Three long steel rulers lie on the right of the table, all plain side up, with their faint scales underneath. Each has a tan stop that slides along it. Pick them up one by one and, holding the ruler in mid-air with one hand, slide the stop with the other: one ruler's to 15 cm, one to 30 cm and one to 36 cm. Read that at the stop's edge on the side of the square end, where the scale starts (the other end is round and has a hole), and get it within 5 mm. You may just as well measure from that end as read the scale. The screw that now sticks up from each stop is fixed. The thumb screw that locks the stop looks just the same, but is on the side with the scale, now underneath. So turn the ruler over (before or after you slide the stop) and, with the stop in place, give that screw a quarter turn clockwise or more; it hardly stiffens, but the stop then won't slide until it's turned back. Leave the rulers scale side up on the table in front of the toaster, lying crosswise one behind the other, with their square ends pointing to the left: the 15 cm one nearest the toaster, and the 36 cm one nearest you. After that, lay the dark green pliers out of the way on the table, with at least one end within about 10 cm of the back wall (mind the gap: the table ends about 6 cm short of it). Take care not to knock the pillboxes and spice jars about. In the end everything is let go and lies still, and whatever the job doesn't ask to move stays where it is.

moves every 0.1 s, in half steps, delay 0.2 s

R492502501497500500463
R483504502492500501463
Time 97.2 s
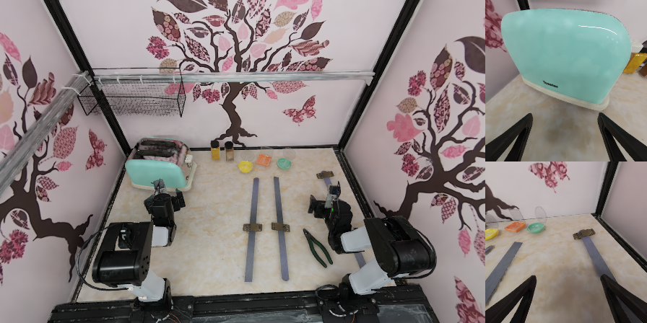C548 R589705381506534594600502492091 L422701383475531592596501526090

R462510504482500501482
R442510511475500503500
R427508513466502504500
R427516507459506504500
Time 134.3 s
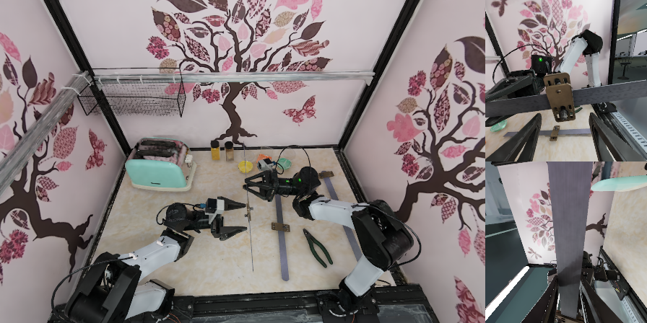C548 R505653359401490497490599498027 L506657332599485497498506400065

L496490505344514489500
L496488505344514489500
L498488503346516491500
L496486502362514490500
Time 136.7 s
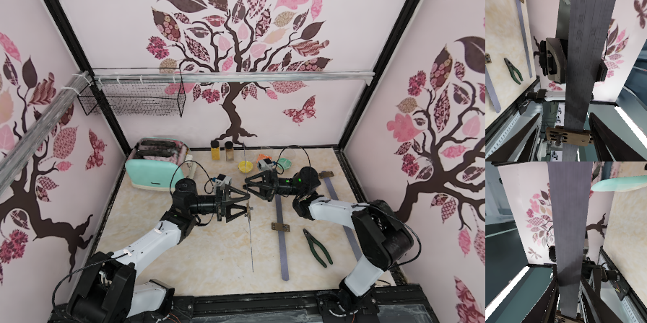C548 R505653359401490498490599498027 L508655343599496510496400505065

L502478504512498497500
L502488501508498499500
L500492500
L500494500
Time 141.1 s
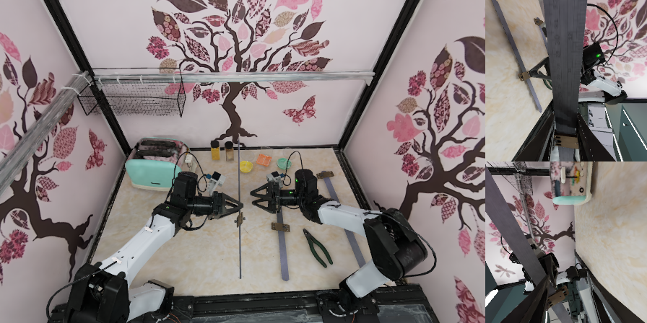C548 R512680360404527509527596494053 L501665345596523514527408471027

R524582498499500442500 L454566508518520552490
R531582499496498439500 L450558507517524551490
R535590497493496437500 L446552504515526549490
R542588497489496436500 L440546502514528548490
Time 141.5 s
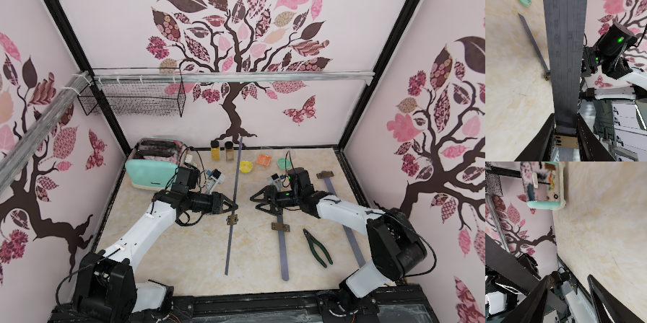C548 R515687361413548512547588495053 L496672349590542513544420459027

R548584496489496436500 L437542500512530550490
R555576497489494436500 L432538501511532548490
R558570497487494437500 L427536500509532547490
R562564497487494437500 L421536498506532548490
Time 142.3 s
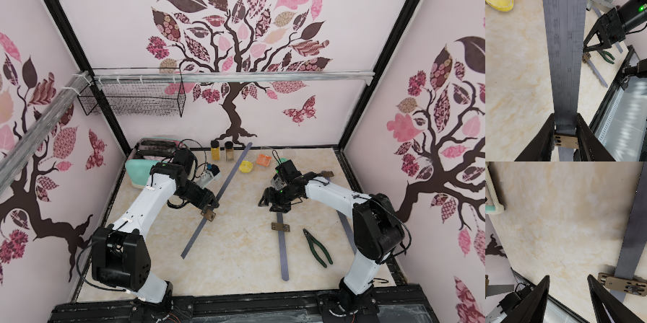C548 R528704367456589508589545494053 L476680357560579508560461430027

R574546499485494438500 L399538493499536544490
R559536492486496452500 L426532489496528532490
R553530490487496457500 L429534488494528531490
R551526489488496460500 L424534490494530531490
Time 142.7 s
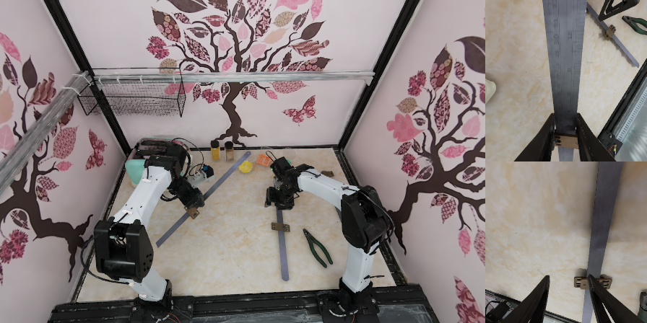C548 R535708371477597505597523495053 L464683359544589508557478421027

R540522490488498466500 L432532491492526524490
R533522490488498473500 L426538494492528524490
R527520485488498476500 L424542495491532526490
R521516486489498481500 L431540495490530523490
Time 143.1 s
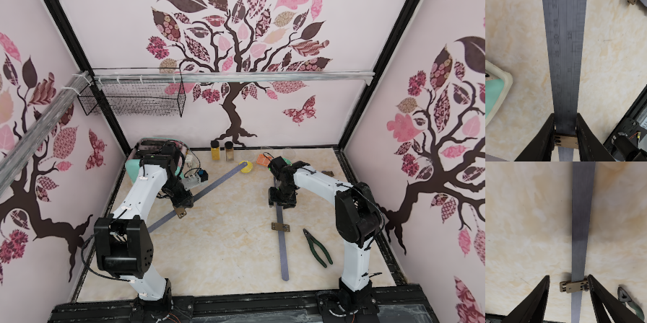C548 R541711372494600504600506496053 L452688361530595506549491413027

R517514485491500486500 L427546497490532523490
R511512483490500490500 L426552499491534521490
R508512483489500491500 L430554497490532520490
R506512482490500493500 L429562494488534519490
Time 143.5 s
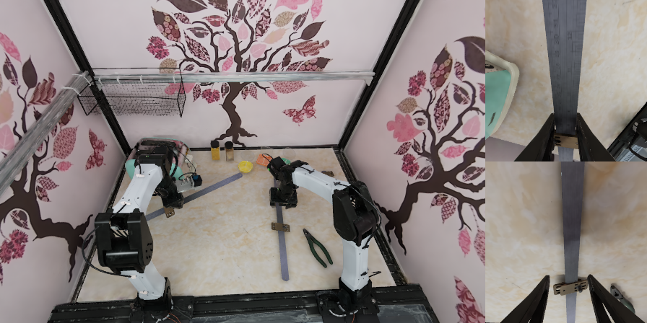C548 R543711373498600503600502497053 L442692363519598505539497408027

R505512484490500493500 L429568494487536517490
R504510485492500494500 L435566493486536515490
R501506488494500495500 L435572493486536515490
R502502494 L436578494486538515490
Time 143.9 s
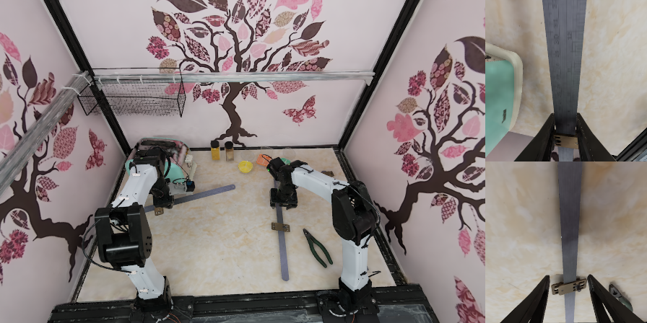C548 R543712372501600501600499497053 L431698366509599505524502403027

L453566489487530510490
L464566488486524505490
L475564486488518503490
L483554482486512499490
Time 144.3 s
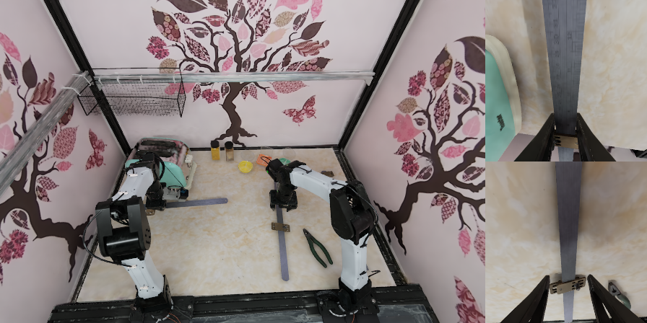C548 R544713370502600498600498498053 L421706368501600504509504401027

L491558478484508498490
L497558478484504495490
L501554473484502495490
L501552473483500492490
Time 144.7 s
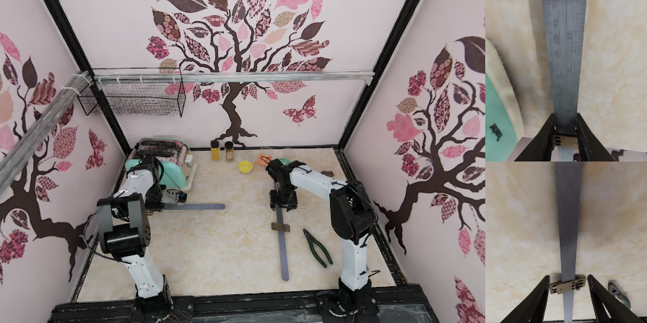C548 R544713370502600498600498498053 L419712370498600505502505400027

L502548474483500492490
L501546476484500491490
L503544472484500491490
L503542472483500489490
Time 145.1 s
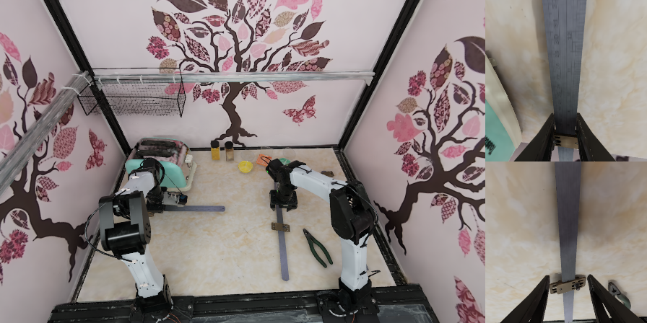C548 R544713370502600498600498497053 L418715370498600505502505400027

L505540476484500488490
L507538478483498487490
L508534476483498487490
L509528479485498486490
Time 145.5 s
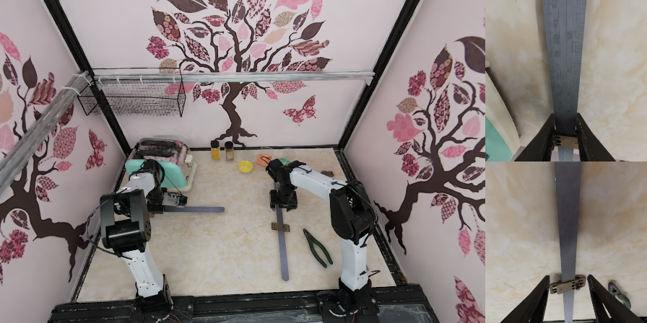C548 R544713370502600498600498497053 L418718371499600505502505400027

L509522479487500487490
L506520479486500489490
L507520478486500489490
L507520478486498489490
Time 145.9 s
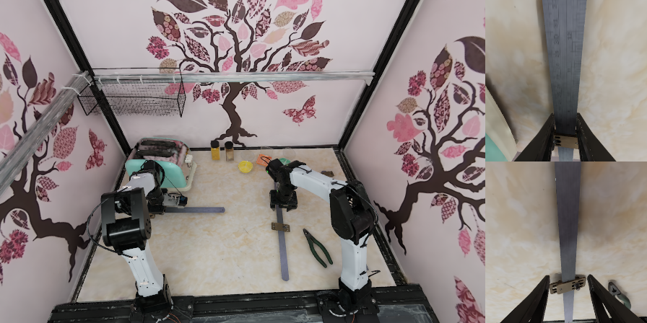C548 R544713370502600498600498497053 L418720371500600504502504400027

L507518478486498489490
L507518478486498489490
L505516476486498492490
L507508478489500494490
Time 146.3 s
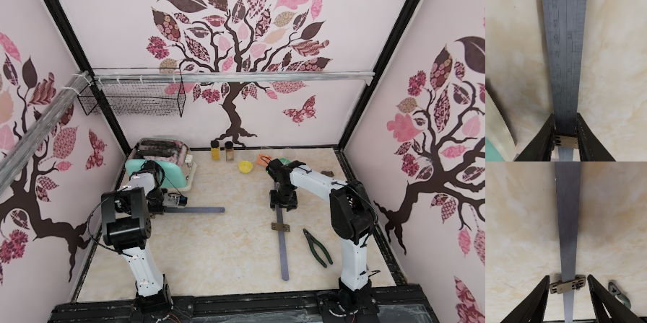C548 R544713370502600498600498497053 L418721371501600503502503400027

L507502485492500497490
L503500492
hold
hold
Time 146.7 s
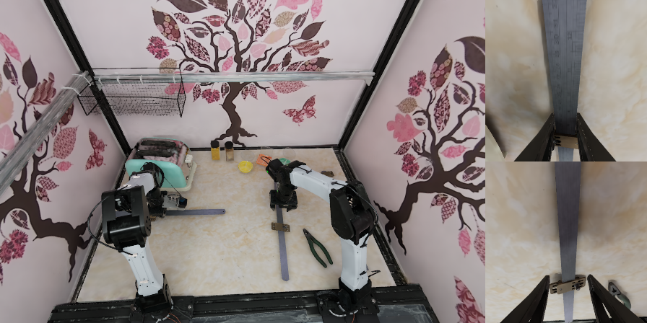C548 R544713370502600498600498497053 L419722368505600498503498400027

hold
hold
R500504500 L499500502502500501514
R500510500 L499500502502500501514
R501516498 L499494502502500501512
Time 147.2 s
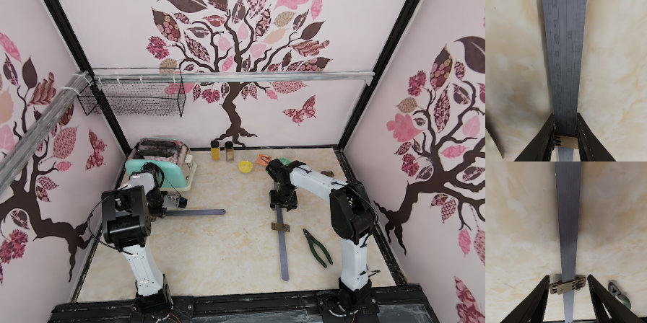C548 R544713370502600499600498497053 L419722368505600498503497400027

R504522495 L499490502
R506524492 L500488500
R507528488 L500484500
R507528488 L500480497
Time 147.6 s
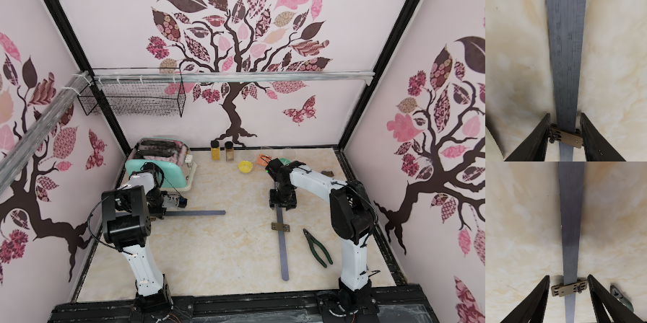C548 R543713372501600500600499497053 L419722368505600498503498400040

R509528489 L500478497
R509530489 L500476497
R507532488 L501474496
R507534488494498498500 L500472497
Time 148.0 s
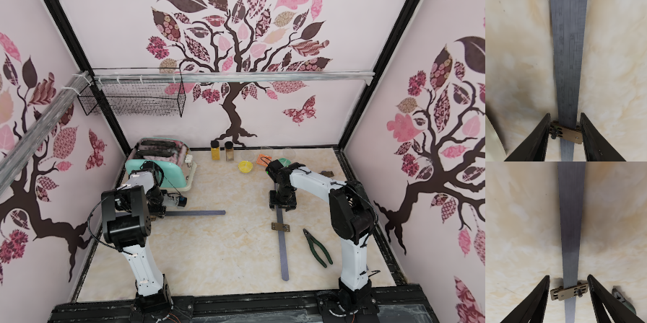C548 R543715372501600501600499497053 L419721369505600497503497400040

R508536486494498498500 L500470497
R507538488494498498500 L500468497
R508538486492498497500 L500466497
R507538488492500497500 L500464497
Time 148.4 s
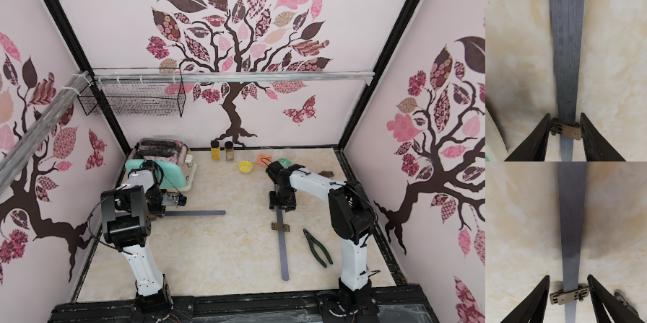C548 R543717372500600502600500497053 L419719369505600496503496400040

R507538488492500497500 L500462497
R508536486492498497500 L500466497
R509536484492498497500 L500466497
R509536484492498497500 L500468497
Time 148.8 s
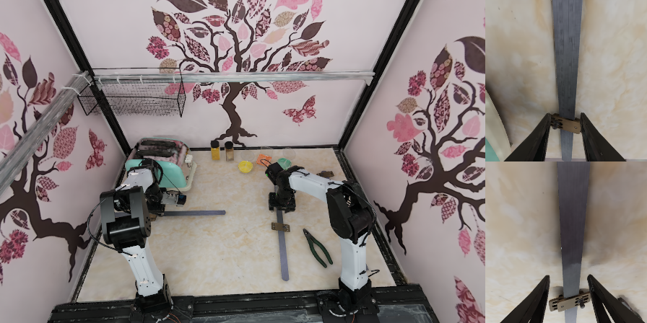C548 R543719372501600502600500497053 L419717369505600496503496400040

R508538483492498497500 L500472497
R507540485492498497500 L500476497
R508540486492498497500 L500480497
R508538486492500497500 L498480499
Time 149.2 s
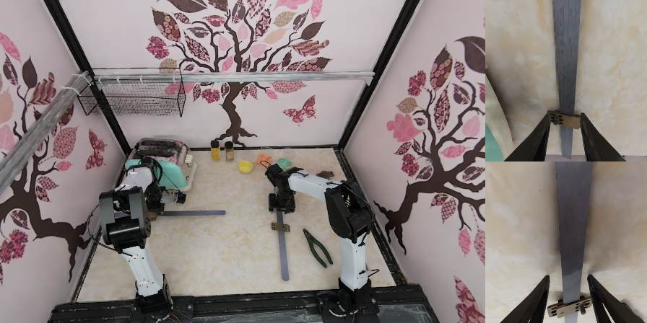C548 R543721372501600502600499497053 L419715369505600496503496400040

R509536484492500497500 L498482499
R500500500500500500500 L500500500500500500500
L500500500500500500500
hold
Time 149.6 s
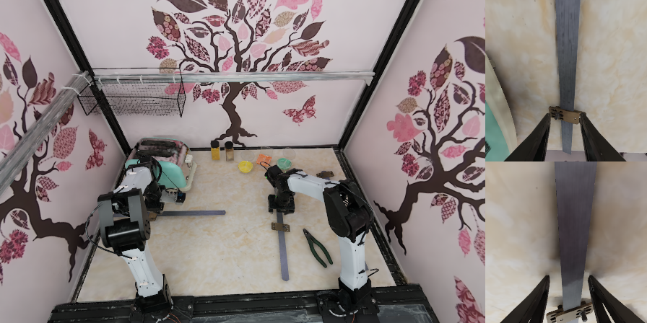C548 R543723372501600501600499497053 L419712369505600498503498400040

hold
R502504501500500500460
R500506500500500500460
R500506500500500500467
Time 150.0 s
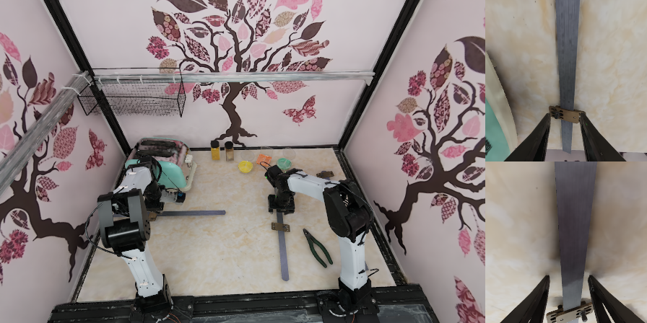C548 R543722372501600502600499497043 L419712368505600498503498400040

R500508500500500500474
R500508500500500500474
R501508498500500500474
R501508498
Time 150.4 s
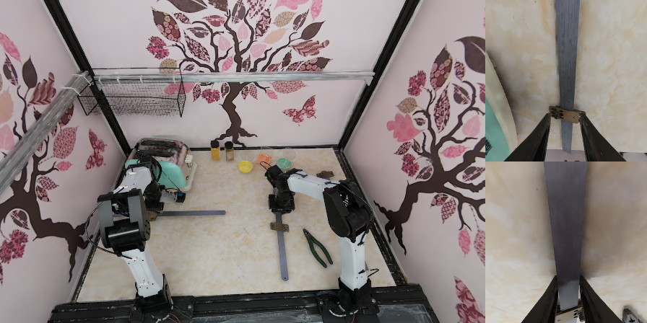C548 R543723372501600502600499497027 L419712368505600498503498400040

R502508497
R501508498
R501508498
R501508498
R502508497
R501506498
R500498497 L508500499500500497521
R500490497 L517498498502498494521
R501468496 L543496493505496484511
R499444494498500503490 L567492488508494473500
R494420491499500512490 L589488482511492466500
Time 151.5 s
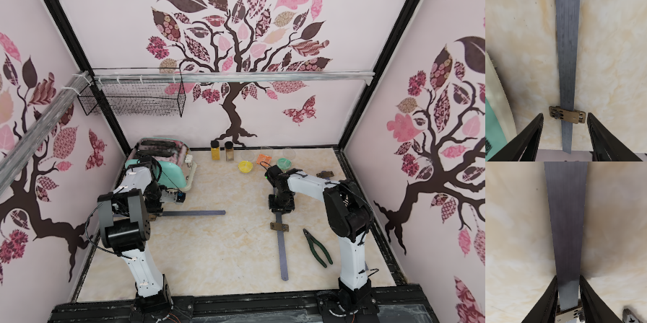C548 R543723372501600502600499497027 L420712368506600499503498400060

R487398485501500518490 L604482486515492461500
R483394482503500522490 L594482492515492464500
R477390477503500532490 L595484494515490461500
R472394471501500538490 L598486497514490458500
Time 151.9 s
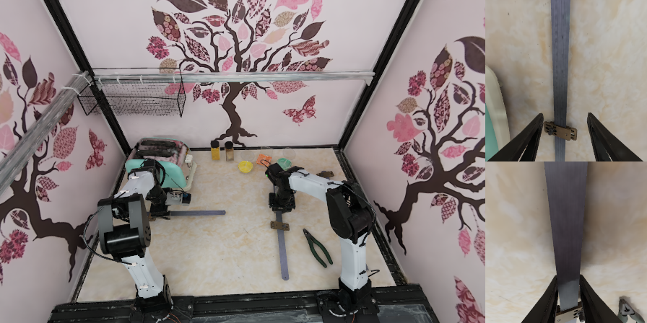C548 R542716371497600502600503497027 L432711365522598503505502400060

R473406469499500537490 L591488496513490460500
R473416467498500542490 L597482498514490458500
R470428464497498543490 L600480501516490457500
R469438469497498540490 L592480502513492460500
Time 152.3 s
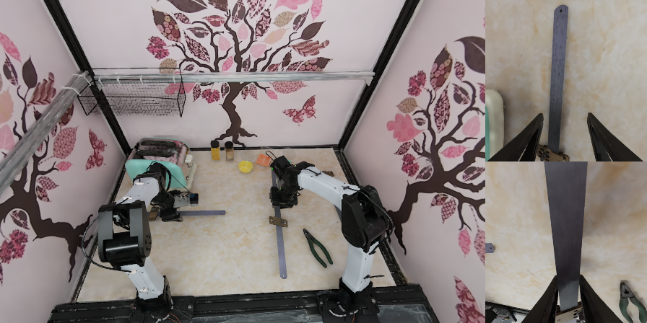C548 R539705370483598505599517497027 L443711363536593507509504401060

R460440480500498546490 L594476502514492458500
R453442486502498550490 L596474503514492455500
R457448490502500547490 L587476501512492459500
R452450496504498551490 L592468502511494456500
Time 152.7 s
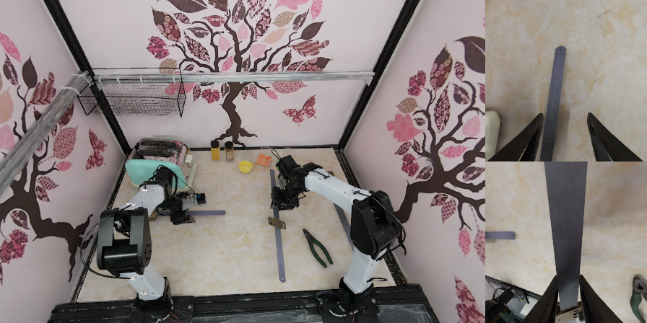C548 R536701365468595503595532497027 L456710362551585513513507401060

R446450502504498554490 L593464503512494454500
R450452502505498549490 L583466503512496459500
R448446506507498553490 L584458502512496454500
R443442509509496557490 L589450502512496451500
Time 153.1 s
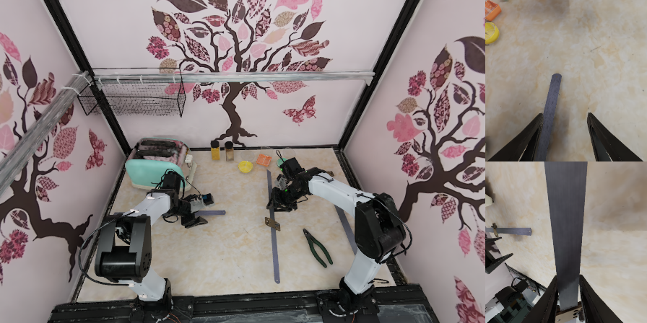C548 R531701364450587502586550495027 L470708360567573517517507402060

R451440508510496550490 L576454500510498457500
R447434513509496554490 L578444500511502453500
R447428513508496559490 L580434501512502451500
R456432512508496552490 L567442498510502457500
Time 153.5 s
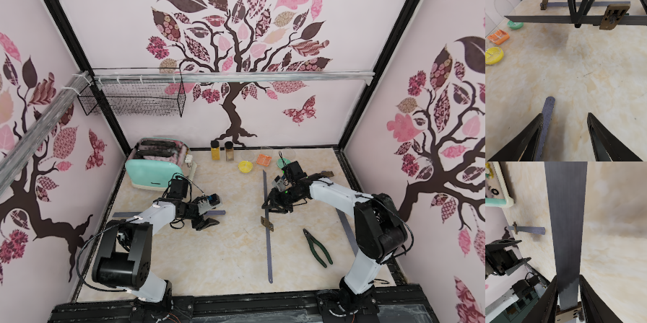C548 R526701365437578502577563494027 L479705359577561519520506402060

R457424513507494553490 L571430496511506456500
R456414514509492557490 L572420497512506451500
R463420512508492552490 L559430495510506457500
R469422511507490550490 L560422491510510457500
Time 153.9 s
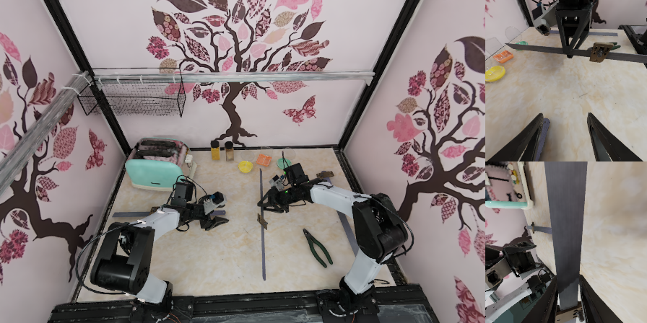C548 R521699366424564504564577494027 L489699358587545520521503402060

R473422512507488550490 L552416494509510459500
R475424513505486549490 L552416492510512460500
R481440508504486538490 L538436489509510469500
R484448505504486534490 L531446489508510473500
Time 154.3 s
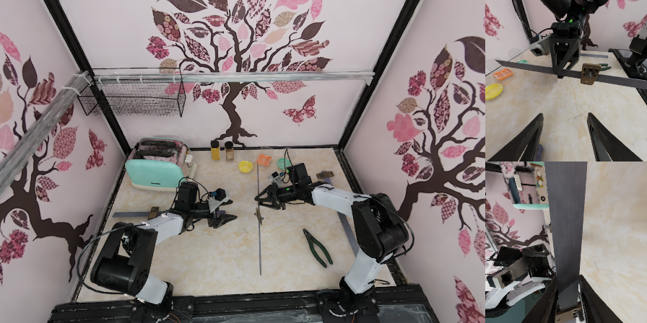C548 R518693369413548505548588495027 L497691358594528519519500402060

R488450503504486531490 L527454491505508476500
R490450503504488528490 L529460489504508478500
R492454501503488525490 L524466488503508482500
R493458500505488524490 L520470490504508485500
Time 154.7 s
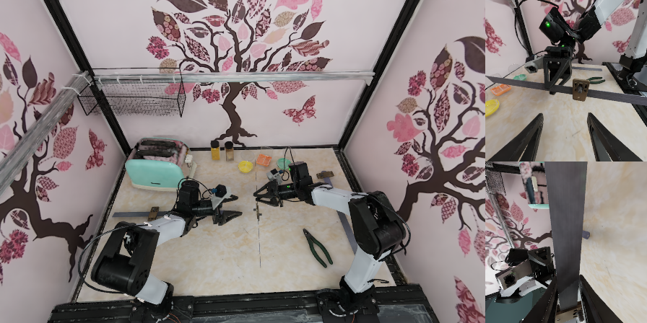C548 R516690371407537503537593496027 L501683357597516516516500401060

R494462498503488522490 L517474491504506485500
R496464499504488521490 L517476491503506487500
R496464499503490520490 L517476491504506488500
R497464500504490518490 L516478489504506488500
